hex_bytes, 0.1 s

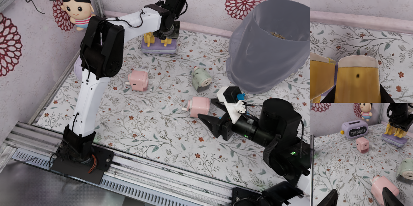R 150 509 291, -70 32 64, 67 0 74, 65. L 43 576 724, 7 73 68, 99 3 -14, 47. Camera 695, -2 85 53, 100 2 0

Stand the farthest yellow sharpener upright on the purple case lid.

8008008008008008004747FE7FC7F87FF8027F5A97
